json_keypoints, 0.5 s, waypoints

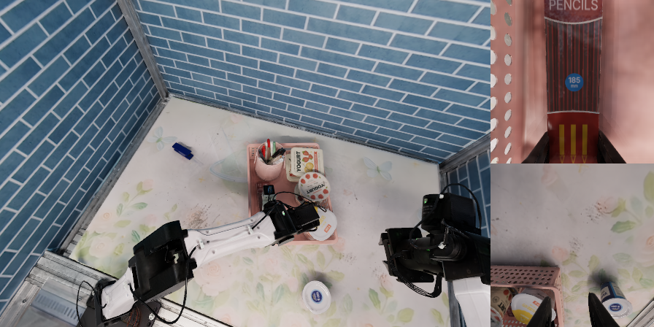R 322 -297 178, 14 1 -99, -93 -34 -13, 36. L 342 -15 24, 30 14 -94, 40 -92 -1, 44. Camera 153 -2 752, 45 15 -88, 32 -95 0
{"right": {"points": [305.5, -298.1, 296.7, 348.0, -287.5, 181.5, 295.8, -306.3, 174.1]}, "left": {"points": [305.6, -32.0, 137.1, 354.9, -44.3, 23.8, 329.3, 14.6, 24.5]}}

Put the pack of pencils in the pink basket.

{"right": {"points": [305.4, -298.0, 296.8, 347.9, -287.3, 181.5, 295.4, -306.2, 174.2]}, "left": {"points": [305.0, -31.0, 134.1, 357.3, -51.7, 21.2, 326.1, 19.7, 20.6]}}
